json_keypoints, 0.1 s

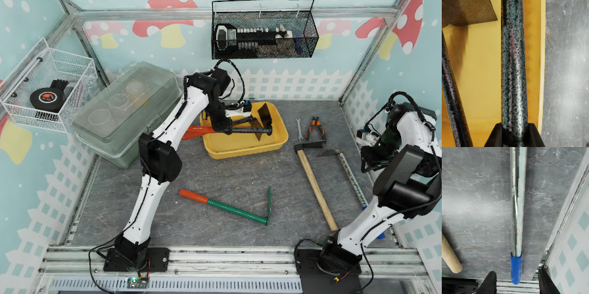R 277 -476 131, -12 -3 -99, 14 -99 1, 34. L 420 15 160, 4 -37 -93, -97 -22 4, 22. Camera -123 35 829, 57 0 -82, 1 -100 0
{"right": {"points": [291.2, -472.9, 249.9, 273.0, -449.2, 130.6, 280.3, -502.7, 131.0]}, "left": {"points": [415.2, 59.4, 270.9, 400.1, 10.0, 160.6, 440.7, 19.2, 158.8]}}

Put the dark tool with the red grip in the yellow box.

{"right": {"points": [291.2, -472.9, 249.9, 272.9, -448.8, 130.6, 280.4, -503.1, 131.0]}, "left": {"points": [415.9, 58.9, 281.3, 415.3, 7.2, 172.6, 434.8, 11.5, 172.2]}}
